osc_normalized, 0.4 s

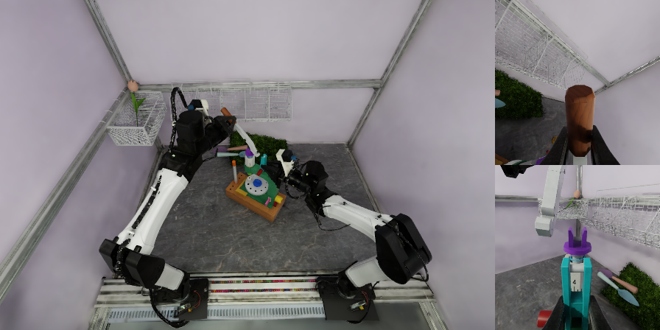R 367 -18 293, 55 84 1, 84 -55 0, 21. L 426 105 455, 83 -54 -14, -24 -58 78, 20. Camera -113 59 888, 63 -1 -78, -2 -100 0

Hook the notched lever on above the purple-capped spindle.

[0.000, 0.000, 0.000, 0.000, 0.000, 0.000, 0.69, 0.045, -0.013, -0.105, -0.001, 0.022, -0.001, 1.00]
